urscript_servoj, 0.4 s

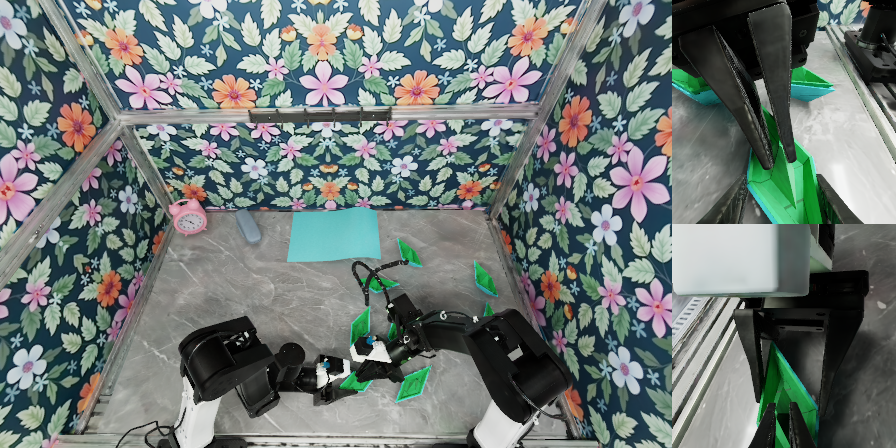R joints 29 99 41 -23 -58 -66, 163 -53 55, -34 78 -52, 94 27 -21, 9. L joints -51 117 18 75 33 13, 158 -29 31, 7 -94 -34, -100 -7 0, 49. Camera -85 -24 910, 65 4 -76, 2 -100 -3
servoj([0.5111, 1.7300, 0.7072, -0.3987, -1.0059, -1.1524]) # right
rq_move(230) # right
servoj([-0.8828, 2.0378, 0.3140, 1.3151, 0.5779, 0.2322]) # left
rq_move(121) # left

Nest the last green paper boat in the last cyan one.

servoj([0.5064, 1.6356, 0.7493, -0.5310, -0.9976, -1.1469]) # right
rq_move(100) # right
servoj([-0.8473, 1.9809, 0.2655, 1.2919, 0.6134, 0.2503]) # left
rq_move(67) # left
